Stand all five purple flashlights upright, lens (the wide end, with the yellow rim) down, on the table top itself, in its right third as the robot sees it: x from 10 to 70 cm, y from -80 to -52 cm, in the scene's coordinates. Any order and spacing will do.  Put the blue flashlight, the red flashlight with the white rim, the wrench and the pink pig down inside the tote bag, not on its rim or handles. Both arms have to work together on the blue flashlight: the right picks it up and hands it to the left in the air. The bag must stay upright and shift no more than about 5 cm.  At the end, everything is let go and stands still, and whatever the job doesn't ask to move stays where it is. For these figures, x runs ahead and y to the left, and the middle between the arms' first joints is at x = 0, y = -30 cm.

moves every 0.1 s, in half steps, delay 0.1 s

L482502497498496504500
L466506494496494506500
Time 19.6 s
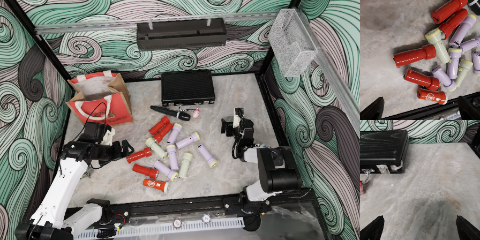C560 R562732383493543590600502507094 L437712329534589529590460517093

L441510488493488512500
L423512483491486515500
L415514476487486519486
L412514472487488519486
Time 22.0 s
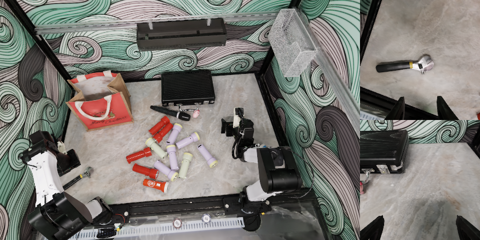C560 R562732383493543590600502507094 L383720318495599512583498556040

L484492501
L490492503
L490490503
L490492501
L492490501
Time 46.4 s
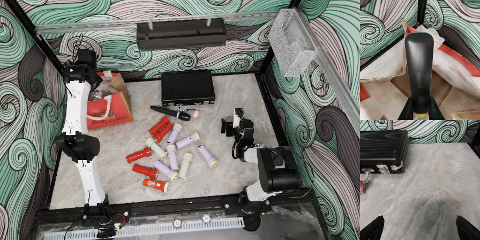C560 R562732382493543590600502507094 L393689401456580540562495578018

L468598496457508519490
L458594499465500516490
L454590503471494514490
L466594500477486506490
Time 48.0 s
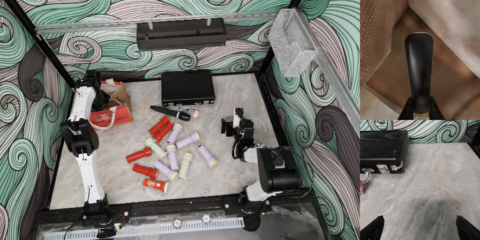C560 R562732382493543590600502507094 L394735403486597519557492581018

L542570495490504471490
L539574491486504475490
L531564490485502479490
L527550490489502483490
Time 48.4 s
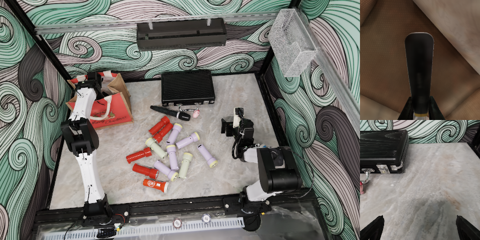C560 R562732382493543590600502507094 L398740404497598519558487581018

L525538492491504485490
L525534492491504485490
L525538490489506487490
L523538490489504487490
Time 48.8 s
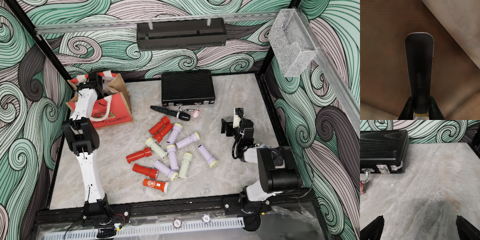C560 R562732382493543590600502507094 L400743404501598518558485580018

L519534489491504489490
L517526491493502491490
L515522491493502491490
L513522491492502493490
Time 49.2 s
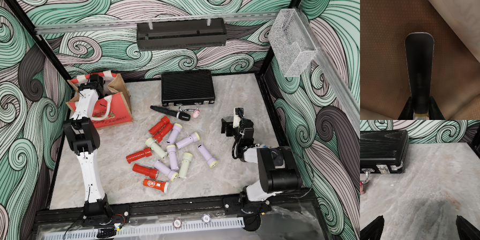C560 R562732382493543590600502507094 L401744404503599517559485580018

L513522489492502493490
L511520489492502493490
L509516491492500495490
L505512490494500498490
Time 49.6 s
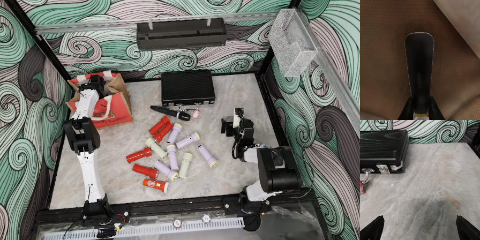C560 R562732382493543590600502507094 L402746404505599515559485579018

L502504494
L500496500
L500494500
L500494502
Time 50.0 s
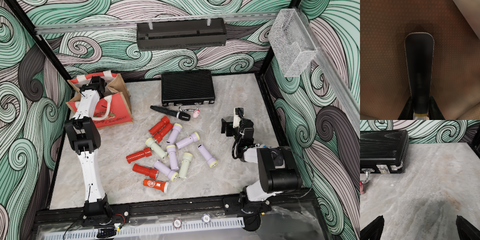C560 R562732382493543590600502507094 L402748402506599513559486580018

L498494502
L498494502
L498494502
L498494502
L498494502
L500494502
L500494502500500500514
L500494502500500500514
L500494502502500500512
L500504496
L500508494
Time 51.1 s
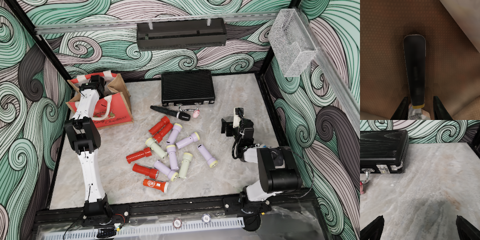C560 R562732382493543590600502507094 L402746403506599514559485579030

L500506496
R511496487492500499500 L500484500
R520492473482502499500 L500466500
R535482454470504498500 L492438497502498506500
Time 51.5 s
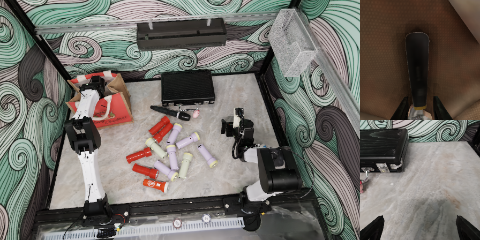C560 R562732382493545589600502507094 L402747403506599513559486580030

R542476441462504497500 L484414497503496512500
R545484429452502499489 L472416492504496526500
R544500417444502498489 L461424487503496540500
R541512407438500500485 L453432487502496550500
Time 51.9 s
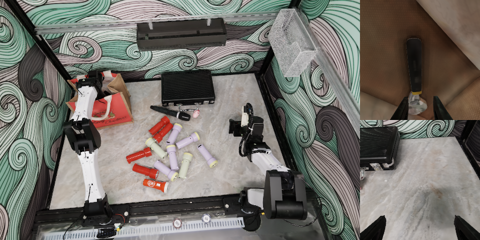C560 R570724376498555584600502501086 L401737404500599516559487579030

R537514400436500500491 L447432490504498556500
R535508396436500502486 L442432494506496561500
R533500396438498502490 L438430494506496563500
R533494394440498502486 L438428492504494562500
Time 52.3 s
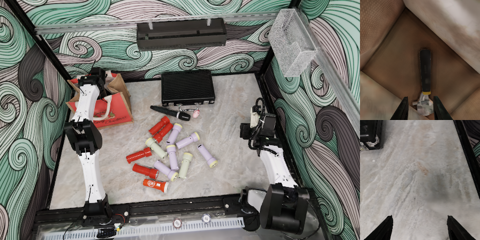C560 R578722365502574567600501497068 L396730403477596517561501579030

R531492394442498502491 L440428492504492562500
R528490392444498504494 L441422490500492564500
R528490392444498504500 L439410490498490564500
R527490394443498506500 L449398486492504554500
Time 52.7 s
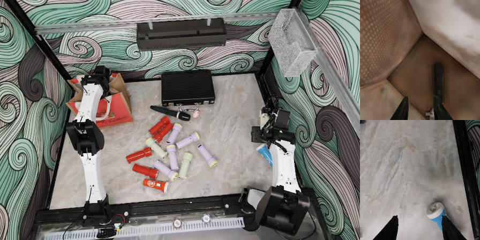C560 R586717353504588548600499493056 L390722402452586517558517580030

R525490398443498506500 L459412479483514543500
R518490409452498505500 L486442469472528526500
R512492419458498505500 L512448473471538514500
R502496438468496504500 L531436482483538509500
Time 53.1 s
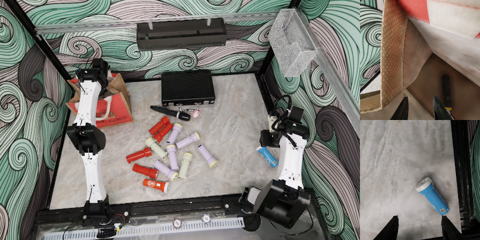C560 R592715342503596529600499491055 L386708401440577519560527575030

R497498458478496502500 L543410489500534506500
R494500472486496503500 L541388485514526505500
R495498480490496503500 L532382478520518501500
R495498484492498503500 L517398459518508499500
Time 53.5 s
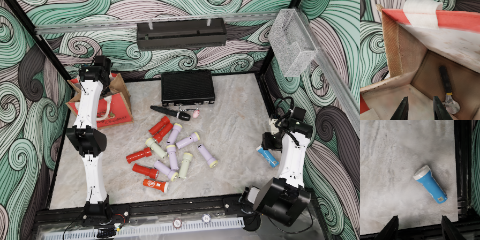C560 R593714338503598521600499492055 L393698399442577527571531564030

R497498486494498502500 L506418448516502495500
R497498488 L501442434511496491500
R499498492 L499448430513492489500
R500498496 L497454428513488487500
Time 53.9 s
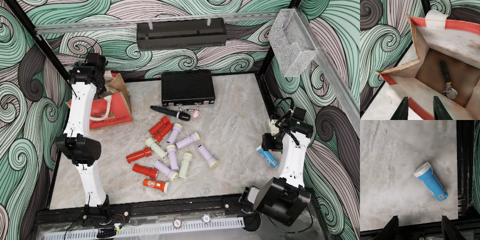C560 R592714336502598518600499493055 L395686390445577532573526564030

L495462429513486487500
L496472448511488489500
L493482453507486490500
L491490459505488492500
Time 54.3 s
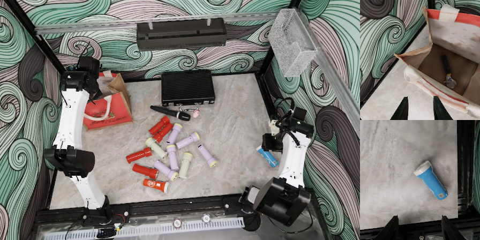C560 R592714336502598518600499493055 L396680379448579534571518568030

L489494459503488492500
L489492459502488494500
L490486469504490494500
L492490473502492496500
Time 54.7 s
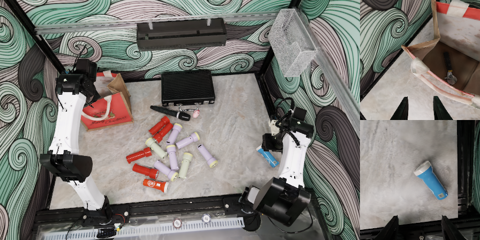C560 R592714336502598518600499493055 L396679374450580532569515571030

L490492475502492496500
L490496473500492496500
L490492473502492496500
L490490473502492498500
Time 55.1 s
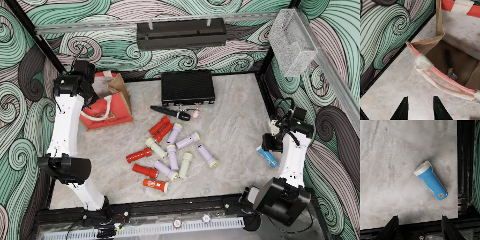C560 R592714336502598518600499493055 L396679371451581531568513572030

L492492477502494498500
L491494485
L491496489
L491496491
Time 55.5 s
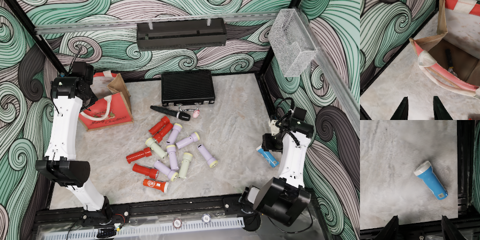C560 R592714336502598518600499493055 L396678369452582531567512573030

L490496493
L491496491
L490496493
L494496496
L498496498
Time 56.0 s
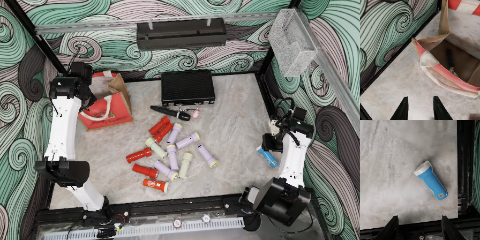C560 R592714336502598518600499493055 L395678369452582531566512574030

hold
hold
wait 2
R506508496500492502500
R512516495502482502500
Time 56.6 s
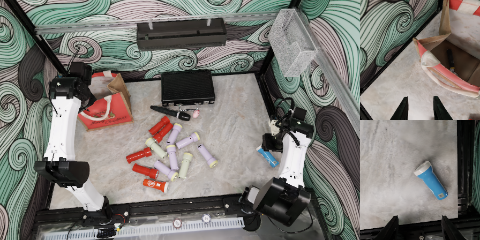C560 R592714336502598518600499493055 L395678368452582530566512574030

R521530491504468502500
R523544490506454504500
R525550492508446505500
R524552496510440503500
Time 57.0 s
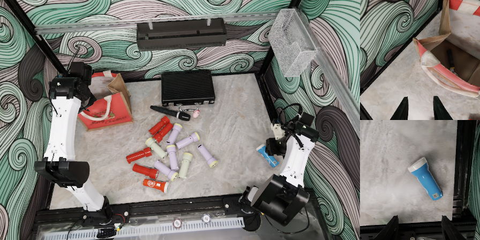C560 R597718333500598519600500503055 L395678368452582530566512574030

R522558500512436503500
R522562500512434505500
R522570500514436505500
R522576502514436505500
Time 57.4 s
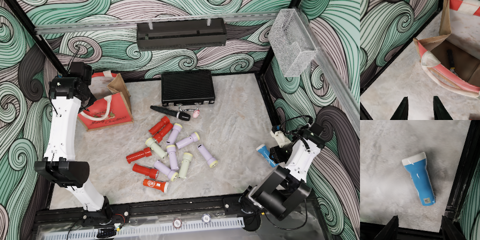C560 R603726330494598521596500528055 L394678368451582530566512574030

R512578503514448503500
R505572508512460503500
R499560510510472501500
R499550512508482503500
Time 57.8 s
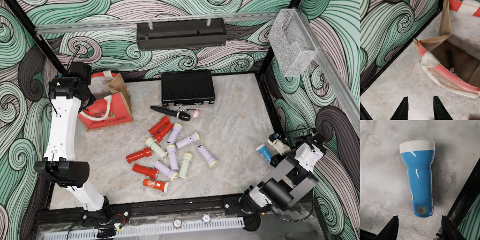C560 R606738329488597522588500547055 L394677368451582531566512574030

R495544510508488503500
R493540508506492504500
R490536505504494504500
R490526505504496506500
